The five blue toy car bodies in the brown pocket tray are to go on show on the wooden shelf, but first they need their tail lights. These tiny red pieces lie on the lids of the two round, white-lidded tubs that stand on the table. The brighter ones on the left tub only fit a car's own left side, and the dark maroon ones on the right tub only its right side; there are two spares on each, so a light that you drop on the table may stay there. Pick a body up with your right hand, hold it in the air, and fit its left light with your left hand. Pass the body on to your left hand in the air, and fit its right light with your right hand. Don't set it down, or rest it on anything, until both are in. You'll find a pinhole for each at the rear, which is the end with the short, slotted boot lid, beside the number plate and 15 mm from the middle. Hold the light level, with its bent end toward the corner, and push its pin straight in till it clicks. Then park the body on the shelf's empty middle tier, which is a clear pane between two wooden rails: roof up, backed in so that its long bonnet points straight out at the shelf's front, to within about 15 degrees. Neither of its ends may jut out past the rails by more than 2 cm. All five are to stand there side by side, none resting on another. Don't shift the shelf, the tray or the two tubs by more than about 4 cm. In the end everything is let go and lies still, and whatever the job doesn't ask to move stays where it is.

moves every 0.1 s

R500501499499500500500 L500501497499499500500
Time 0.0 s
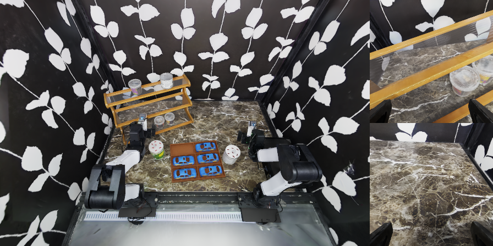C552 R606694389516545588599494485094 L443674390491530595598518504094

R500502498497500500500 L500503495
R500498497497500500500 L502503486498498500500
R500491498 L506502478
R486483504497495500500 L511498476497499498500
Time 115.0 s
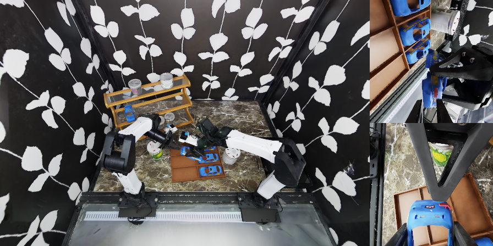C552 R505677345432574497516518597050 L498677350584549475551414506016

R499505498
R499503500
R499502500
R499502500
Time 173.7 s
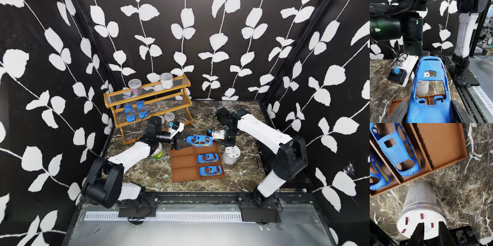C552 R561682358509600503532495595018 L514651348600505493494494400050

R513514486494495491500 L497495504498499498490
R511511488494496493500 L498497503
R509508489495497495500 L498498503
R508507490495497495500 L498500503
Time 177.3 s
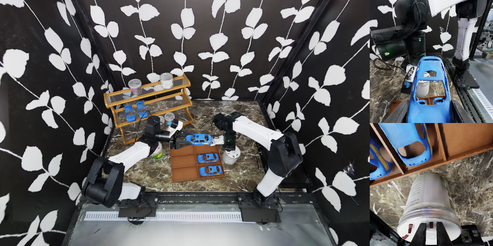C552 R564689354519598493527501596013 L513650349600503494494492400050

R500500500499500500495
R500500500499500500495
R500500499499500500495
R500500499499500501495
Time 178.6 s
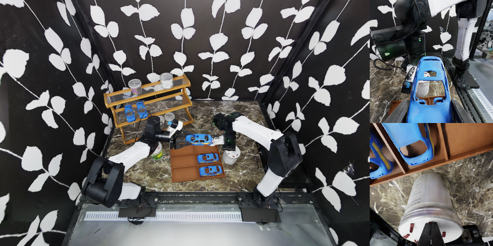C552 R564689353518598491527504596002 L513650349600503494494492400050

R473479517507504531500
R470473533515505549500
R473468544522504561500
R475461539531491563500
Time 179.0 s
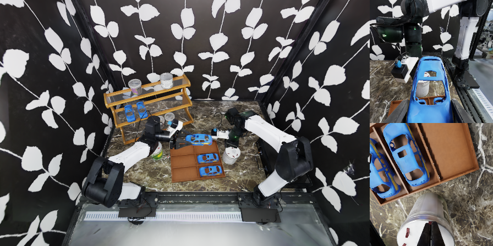C552 R561685358475597497533511594002 L513650349600503494494492400050

R472453533539478560500
R466444522550466553500
R465435514557461547500
R471429507564460540500
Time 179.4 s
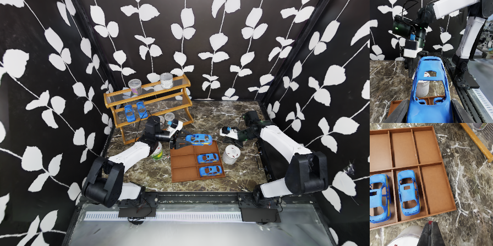C552 R556675360429569514509489599002 L513650349600503494494492400050

R478425502569462536500
R485424493574464531500
R490425485578465528500
R495428477580468524500
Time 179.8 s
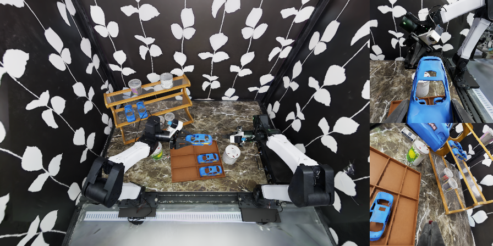C552 R554660356407532518492434574002 L513650349600503494494493400050

R498433471581470521500
R490452474565476513500
R480468479549481506500
R472481487532486500500
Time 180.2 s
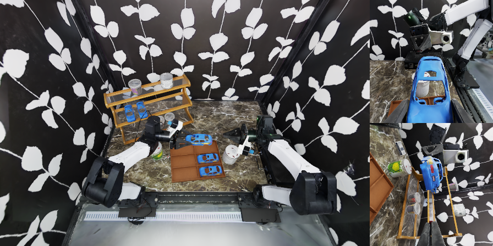C552 R551650349401510506491404527002 L513650349600503494494493400050

R466489491521489497500
R472491497514493496500
R478491505511497496500
R487489508511500497500
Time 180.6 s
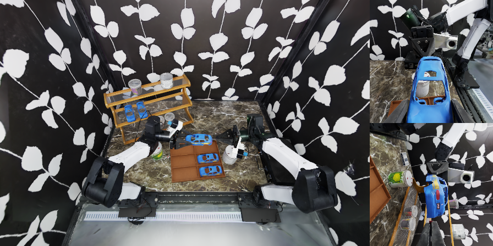C552 R542651345401512494487403519002 L513650349600503494494493400050

R491489507510501498500
R495489507509502499500
R497488507509503499500
R498487507509503499500
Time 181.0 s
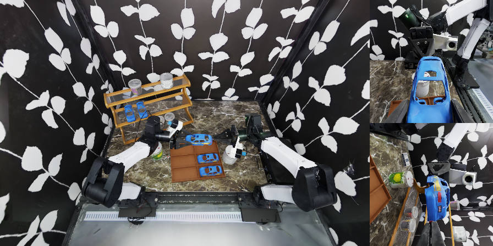C552 R541651346401513494486403518002 L513650349600503494494493400050

R498487506509503499500
R498487506509502499500
R498488505508502500500
R499491502506501500500
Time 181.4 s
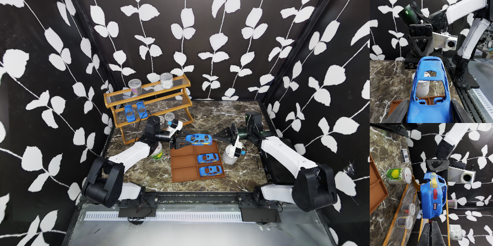C552 R541650347401514496485402513002 L513650349600503494494493400050

R500493500504501500500
R500496500
hold
hold
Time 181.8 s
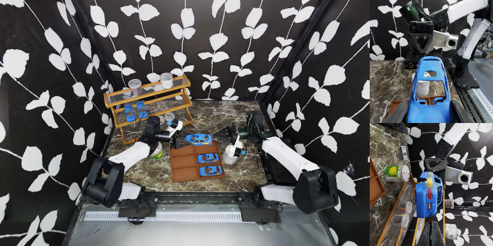C552 R541648347401514497485402510002 L513650349600503494494493400050

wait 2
R497502500
R495503501
R495503502
R498504502
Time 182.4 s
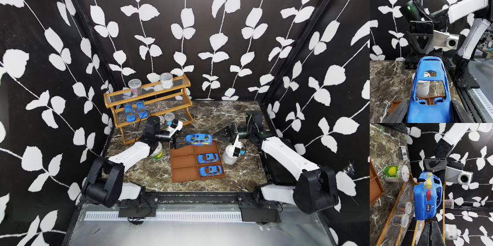C552 R540648347401515498485402510002 L513650349600503494494493400050

R499504501
R498504500
R495504502
R492503503500500501500
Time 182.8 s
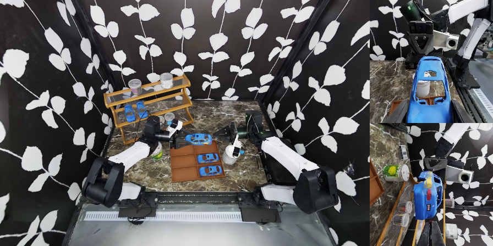C552 R539648348401515498485402511002 L513650349600503495495493400050

R489504502
R488504501
R490504500500499500500
R491504500
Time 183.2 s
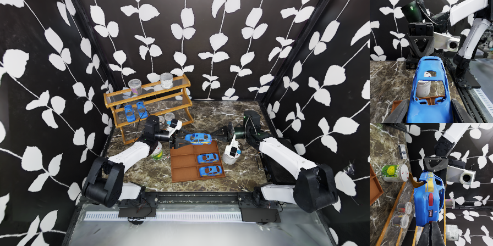C552 R537648348401515499485402511002 L513650350600503495495493400050

R495504499 L502501499
R498504498499498500500 L502501498
R498504497 L502500498
R498504497 L502500498
R498504497 L502500498
R498504497 L502500498
R498504497 L502500498
R498504497 L502500498
R498504497 L502500499
R498504497 L502500499
R498504497 L502500498
R498504497 L502500499
R498504497 L502500499
R498504497 L502500499
R498504497 L502500499
R499505497499498500522 L502500498
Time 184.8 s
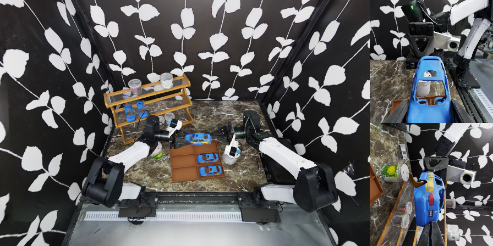C552 R536649349401515499485402511006 L513651350600503495495492400050

R499505497499498500522 L502500499
R501507497499498499513 L502498499
R504509497 L501494500504500498490
R509508496498499500500 L501493500504500498490
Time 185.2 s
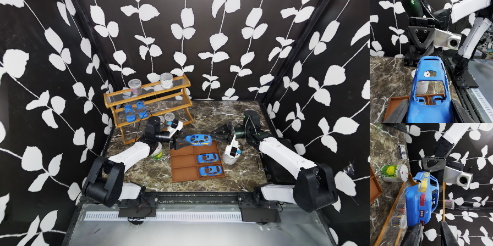C552 R537648348401514498486401509023 L513652349600505495495489401050

R514507496 L500493500505500498490
R513506497497499501500 L499493501504500498490
R511505497497499501500 L497494502504500498490
R509505499496501500500 L496495503503499498490
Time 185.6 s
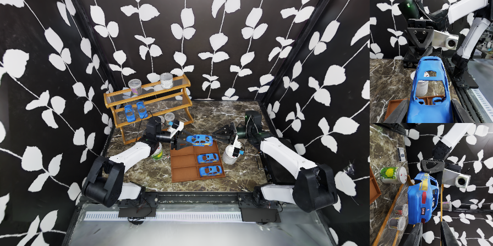C552 R539648347401512495488401508023 L514651349600503494494492401050

R506506499496501499500 L497496502
R505506499496501499500 L497500502
R505505500497501499500 L497504501497499502490
R504504500 L498505501496499502490
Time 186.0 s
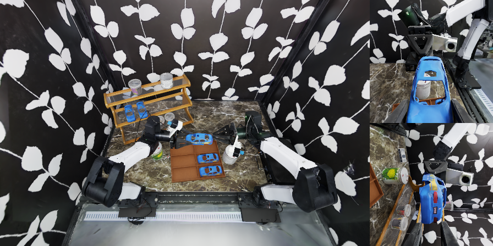C552 R539649347401513495487401510023 L514650349600502494494495400050

R504503500 L499505500496500502490
R504502500 L500503500
R503502500
hold
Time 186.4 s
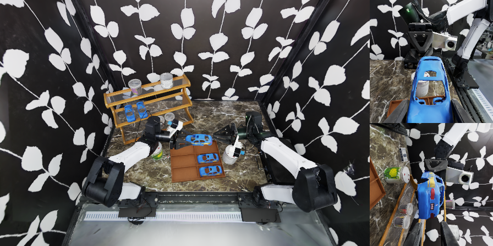C552 R540649347401513496486402512023 L513651349600503494494491401050

hold
L500498500
L500497500
L500497501
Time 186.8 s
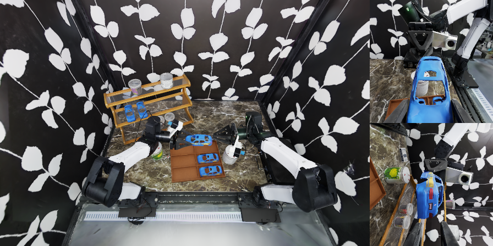C552 R540649347401513496486402512023 L513651349600504494494491401050

L500497501
L500497500
hold
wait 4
R502500498500499501500
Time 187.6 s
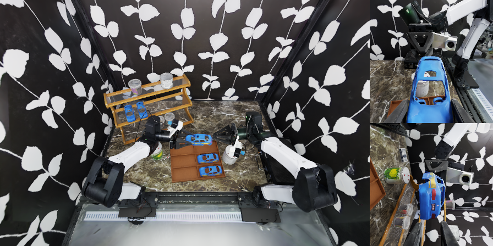C552 R540649347401513496487402512023 L513650349600503494494492400050

R504499496
R512498497500500503500 L500500501
R519496498499501505500 L500501501500499500490
R520504501491505502500 L500503516500490502490
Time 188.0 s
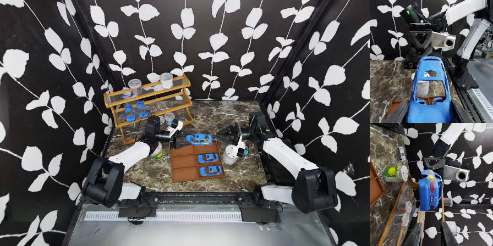C552 R545649348401510498490401512023 L513650349600503494494492400050

R517512503483509498500 L501505530500480503490
R505526501469512491500 L495509554499464505490
R496539499458516485500 L489510572499452506490
R489554493449520477500 L475511584498440506490
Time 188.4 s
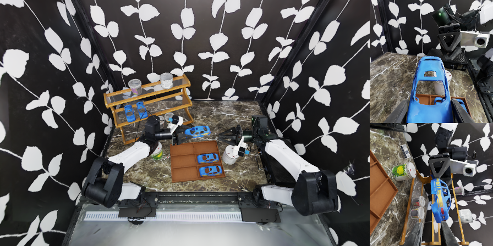C552 R546654348402518505485408537023 L512652363597508524524493403050

R485564487443522471500 L462511589498432505490
R489568483444526465500 L451507583499429503490
R496570482447529461500 L445504573500429500490
R506567481454533457534 L437504559499429499490
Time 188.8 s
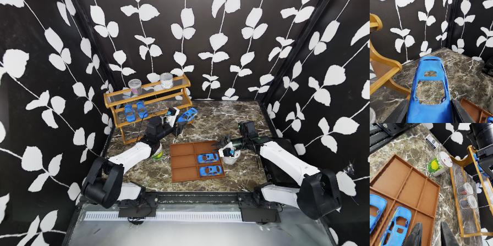C552 R539670342414551504472446580032 L500654384564513576577495436050

R514563481460535454534 L430505549499428498490
R526558482469538451518 L415511538498425500490
R535555483475539449500 L403514530497422501490
R536548484484533454500 L408509527499430502490
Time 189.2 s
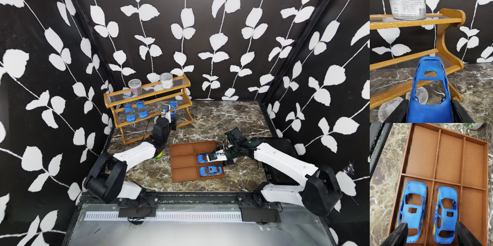C552 R542687334446584502481486597057 L479657395503517598600496497050

R532541485491527459500 L419506524501440503490
R523529493497518472500 L440509527501460503490
R515521499500511482500 L454512530500474502490
R511515503501508490500 L465512529501484501490
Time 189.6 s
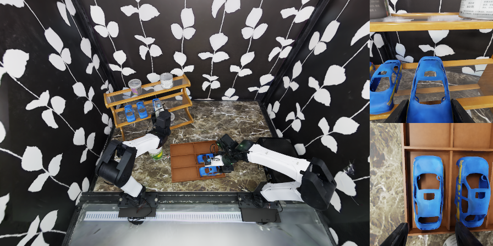C552 R546696331470595503494495600057 L463660404466518592594501534050

R508514502500505493500 L476509528502490500490
R506513500500503495500 L484506522503494499490
R503511501500501496500 L488505518502496499490
R502509501501501497500 L493503513502498500490
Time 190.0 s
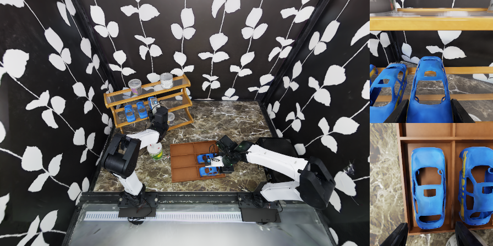C552 R548698330473596503496496600057 L457662411460518590592500540050

R502508501501501497500 L496503510
R502507501501501497500 L499503506
R501506501501500497500 L499504504
R501505501 L499503503
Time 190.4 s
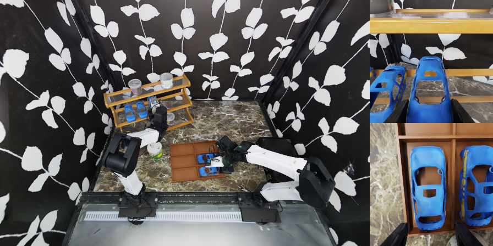C552 R548699330473596503497496600057 L456662412461517590592500540050

R501505501 L499503503
R501505501 L499503503
R501504500 L499504503
R501503500 L498503502
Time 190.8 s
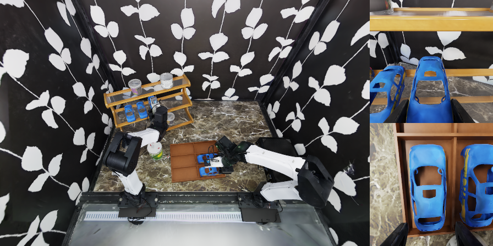C552 R548700331475597504496495600057 L457663413461517590592500540050

L498501501
L498499500
L498498499
L498500499
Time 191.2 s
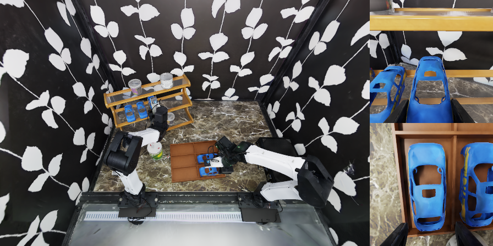C552 R548700331476597504497495600057 L456663413460516590591500541050

hold
hold
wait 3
R499502501 L500503500
R498505502501500501500 L500505500501500500490
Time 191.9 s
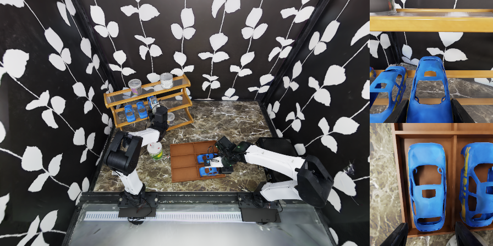C552 R548701331476597504497495600057 L456663413459516590591499541050

R498509502 L500510500
R498511501 L499514499
R497512502 L498518498
R497512502 L498519496498500500490
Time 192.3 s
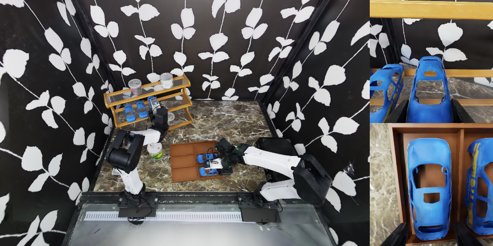C552 R548705330476597504496495600057 L456665413459515590591499541050

R498511502 L498517496
R498509502501500501500 L498514496
R498506503 L498511496
R498504503 L498510496
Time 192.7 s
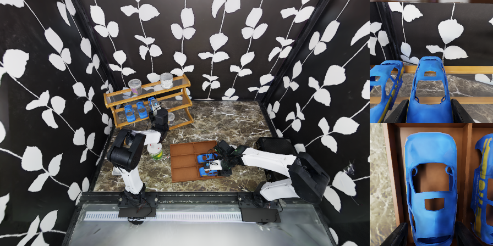C552 R548708330476597504496495600057 L456667413459515590591499541050

R498501502 L498509496
L498508496
L498507497
L499504499
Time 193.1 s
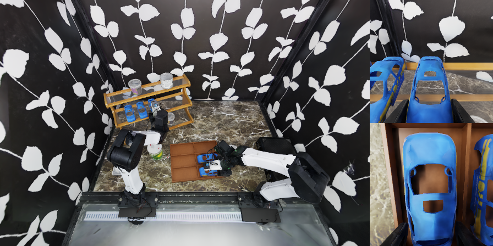C552 R548708330476597504496495600057 L456669413459516590591500541050

hold
hold
hold
R500500500499500500460 L501501500499501500516
R500500500499500500460 L501501500499501500516
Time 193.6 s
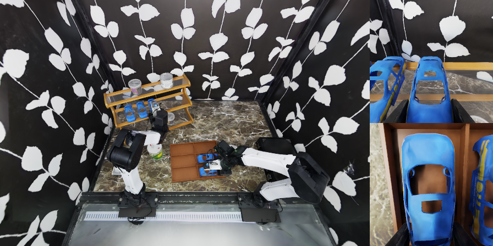C552 R548708331476597505496494600050 L455669413459516590591500542057

R500500500499500500460 L501501500499501500514
R500500500499500500460
R500500500499500500460
hold
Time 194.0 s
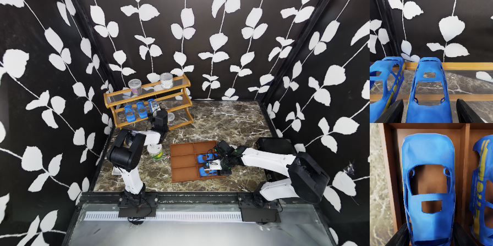C552 R548708331476597505496494600050 L456669413460516590591499541064

R502498498498500499490 L500501497
R503497496 L500501495499499501500
R503491496497500498490 L502499488
R503485496 L504496483499498501500
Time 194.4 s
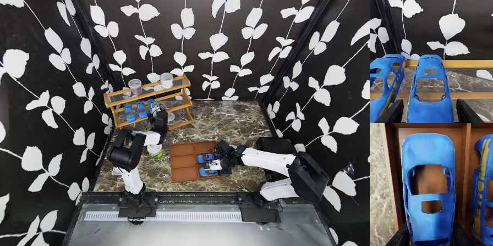C552 R549708330477597503496496600050 L456670412460517590591500541064

R503477496 L506492474499497501500
R502471497498500499490 L510489469499496501500
R500460497498503501490 L513492461496498501500
R498452496496507502490 L515498455492499502500
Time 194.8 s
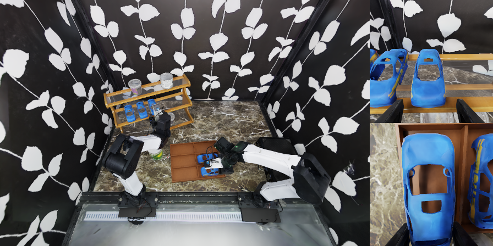C552 R549701330480598500497499600050 L460668403460518590592501540064

R489448501489522506490 L513512455479504503500
R480447506481536509490 L510524458468509503500
R475458510473548508490 L499531460458509499500
R474472511467555506490 L495533461453508495500
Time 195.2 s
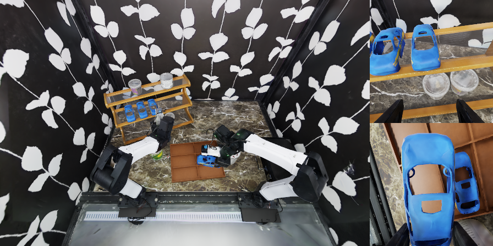C552 R542686335471596494529515594050 L464672393468542585595509531064

R477482510461558503490 L490531449448504488500
R477482511459560501490 L489531433444502484500
R477480515457561500490 L491525419443497480500
R476479517456562499490 L493516413444493478500
